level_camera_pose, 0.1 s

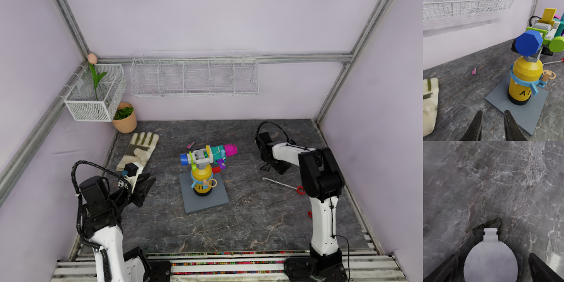R 339 857 569, 55 77 34, 54 -2 -84, 82. L -213 649 361, 56 29 77, 81 1 -59, 23. Camera 878, 0 77 63, 100 0 0
R585714392555577534554498416082 L447662340556529577581501441023

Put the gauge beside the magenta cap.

R584714392554577534555498416082 L447662340556529577581501441022
